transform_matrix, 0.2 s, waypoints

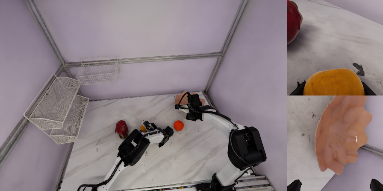R 448 -295 149, 64 -26 -73, 68 -26 69, 91. L 402 46 32, 75 57 -34, 63 -76 13, 66. Camera -79 64 869, 70 -3 -72, -8 -100 -3
right matrix: 0.371 0.677 0.635 0.448 0.928 -0.263 -0.263 -0.295 -0.011 0.687 -0.726 0.149; gripper: 0.091
left matrix: 0.187 0.634 0.750 0.402 0.310 -0.763 0.567 0.046 0.932 0.126 -0.339 0.032; gripper: 0.066

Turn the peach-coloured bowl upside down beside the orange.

right matrix: 0.374 0.675 0.636 0.449 0.927 -0.270 -0.259 -0.295 -0.003 0.686 -0.727 0.149; gripper: 0.052
left matrix: 0.186 0.640 0.745 0.400 0.311 -0.758 0.574 0.047 0.932 0.124 -0.340 0.040; gripper: 0.047
